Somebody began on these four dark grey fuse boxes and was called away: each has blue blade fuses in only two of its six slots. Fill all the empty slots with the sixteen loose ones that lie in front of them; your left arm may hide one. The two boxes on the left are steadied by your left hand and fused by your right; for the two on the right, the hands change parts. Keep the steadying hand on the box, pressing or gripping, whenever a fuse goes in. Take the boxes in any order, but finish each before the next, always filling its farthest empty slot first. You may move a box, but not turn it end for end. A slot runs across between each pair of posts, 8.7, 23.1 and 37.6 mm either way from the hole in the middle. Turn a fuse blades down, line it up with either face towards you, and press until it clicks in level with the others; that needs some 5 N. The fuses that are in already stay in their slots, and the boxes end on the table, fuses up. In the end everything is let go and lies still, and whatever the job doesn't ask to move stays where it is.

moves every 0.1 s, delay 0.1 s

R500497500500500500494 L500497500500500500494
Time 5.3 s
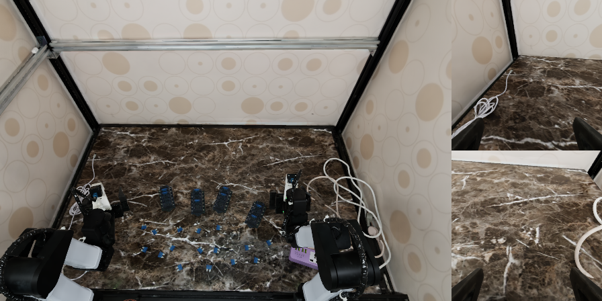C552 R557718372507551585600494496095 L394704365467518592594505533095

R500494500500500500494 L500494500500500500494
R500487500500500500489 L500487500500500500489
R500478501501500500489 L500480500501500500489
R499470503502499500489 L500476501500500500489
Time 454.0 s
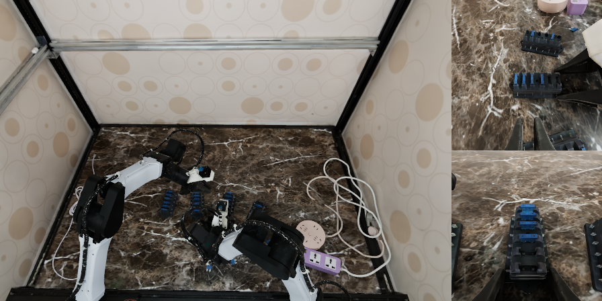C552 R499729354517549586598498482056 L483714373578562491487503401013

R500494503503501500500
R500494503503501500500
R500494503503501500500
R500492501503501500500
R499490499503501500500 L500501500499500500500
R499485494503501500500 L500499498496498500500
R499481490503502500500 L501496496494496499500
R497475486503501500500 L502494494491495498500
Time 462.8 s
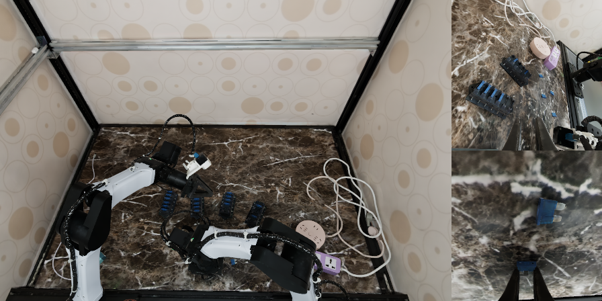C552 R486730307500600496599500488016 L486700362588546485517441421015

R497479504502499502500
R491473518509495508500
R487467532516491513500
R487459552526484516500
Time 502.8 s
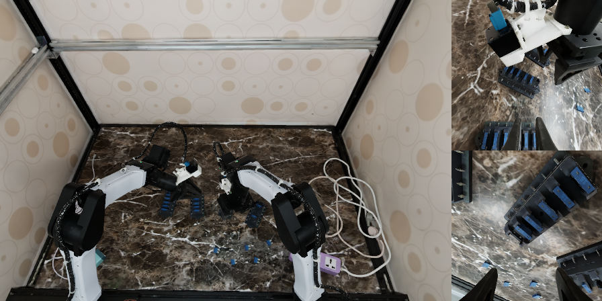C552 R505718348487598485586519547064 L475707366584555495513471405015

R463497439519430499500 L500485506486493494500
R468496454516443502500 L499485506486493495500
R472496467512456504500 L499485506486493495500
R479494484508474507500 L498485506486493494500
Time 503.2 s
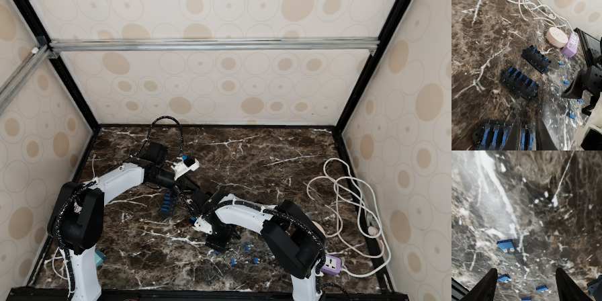C552 R497724328504600493536505593064 L474704368586552495520459411015

R483492494505485508500 L499485506486493494500
R484492496503492509500 L499487505487494494500
R485493495501495509500 L500487505488495495500
R486493493500497509500 L501489504492497496500
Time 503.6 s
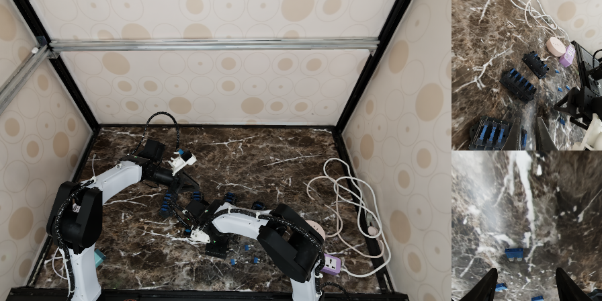C552 R496727327506600500522499598064 L473702370587549496525448419015

R487493493499497508500 L501490502494498496500
R486491492499497508500 L501492501496499496500
R487489492498497508500 L501493500498500497500
R488489491498498508500 L501494500499500497500
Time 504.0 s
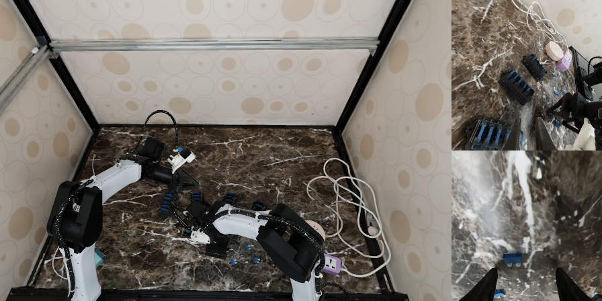C552 R496728328504600501521498598064 L473701370588547496527443423015

R488489490497498507500 L501494500
R488489490497498507500 L501494501
R488488490497498507500 L500495501
R489488492498498507500 L500497501
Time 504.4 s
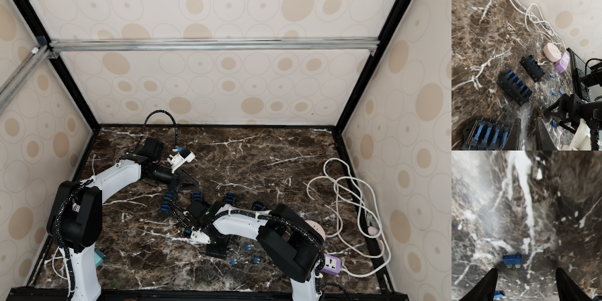C552 R496729327504600501521498598064 L473700370589546495526441424015

R490488493499498506500 L501497501
R492490496499499505500 L501498501
R496494498 L501498501
R499498499
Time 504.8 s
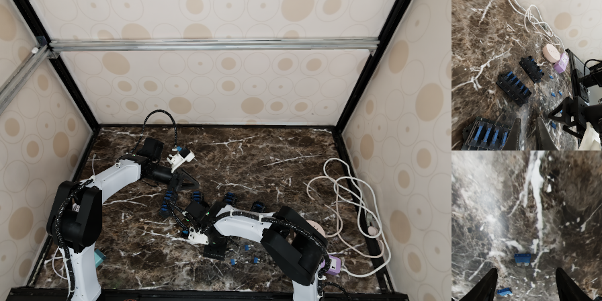C552 R493726326499600500519501598064 L473700370589545495526441424015

hold
hold
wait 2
R501501501500499499494
R500502501500499498494
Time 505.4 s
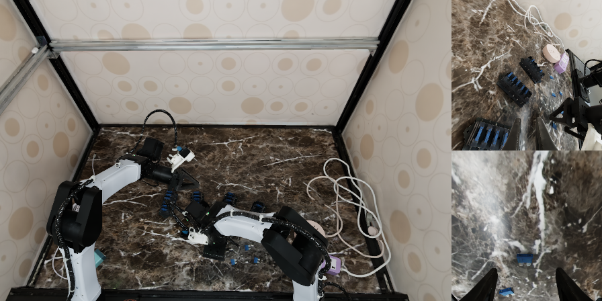C552 R493726325498600499519502598063 L473700370589545495525441423015

R501506500500499498489
R502509499499499497489
R504512498498499496489
R505515497498499495489
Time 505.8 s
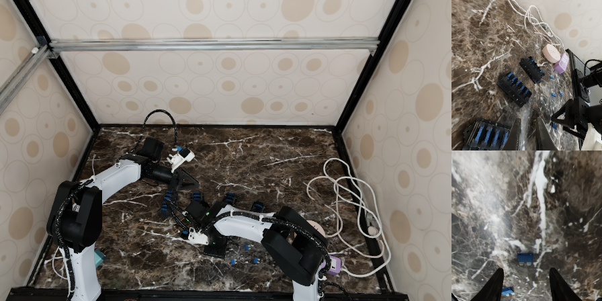C552 R493726325498600499518502598049 L473700370589545495525441423015

R505516497497500495489
R506517497497500494491
R505515497498500495495
R504513498498500496500
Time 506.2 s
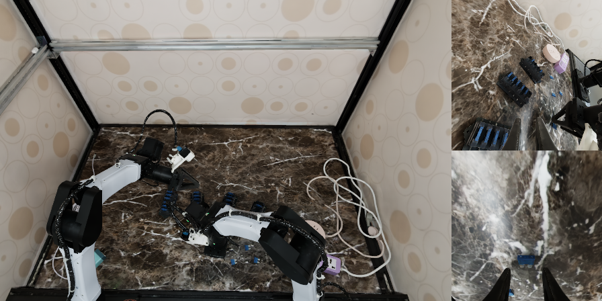C552 R493727325500600497518503598035 L473700370589545495525441423015

R504511498499500496500
R504511498499500496500
R504511498499500496500
R504511498499500496500
R503509498499500497500
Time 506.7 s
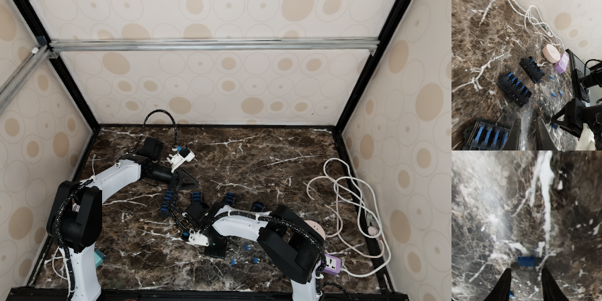C552 R494729325501600497518503598034 L473700370589545495525441423015

R502505499
R501503500
R501503500
R501502500
R501502500
R501502500
R501502500
R501502500
R501502500
R501502500
R501502500
R499496502501500502500
R496489503503500504500
R494487504503500504500
R492484504504500505500
R493488504503500504500
R495492503502500503500
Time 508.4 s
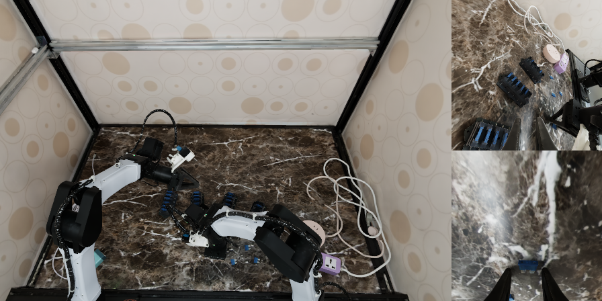C552 R494730324503600497518503598034 L473699370589545495525441423015

R497497501500500501500
R500503499499500499500
R500502498
R500502499
R500502499
R500502499
R500502499
R500502499
R500502499
R500502499
R500502499
R500502499
R500502499
R500502499
R500502499
R500502499498500499494
R500502499498500499494
